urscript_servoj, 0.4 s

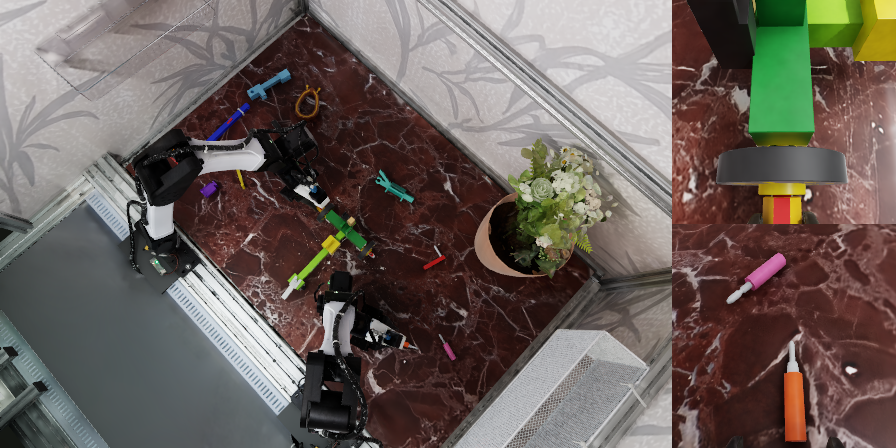R joints 40 105 47 -52 54 117, 249 -275 36, 36 -75 -55, -91 -41 -5, 37. L joints -13 114 66 -25 45 67, 353 96 35, 3 -74 -68, -100 -4 0, 17. Camera 179 -152 1166, 15 15 -98, 71 -70 0
servoj([0.6934, 1.8255, 0.8212, -0.9089, 0.9415, 2.0429]) # right
rq_move(154) # right
servoj([-0.2356, 1.9876, 1.1591, -0.4443, 0.7813, 1.1647]) # left
rq_move(210) # left

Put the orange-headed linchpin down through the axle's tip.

servoj([0.7040, 1.8520, 0.7986, -0.9356, 0.9917, 2.0593]) # right
rq_move(157) # right
servoj([-0.2398, 1.9897, 1.1592, -0.4486, 0.7780, 1.1644]) # left
rq_move(255) # left
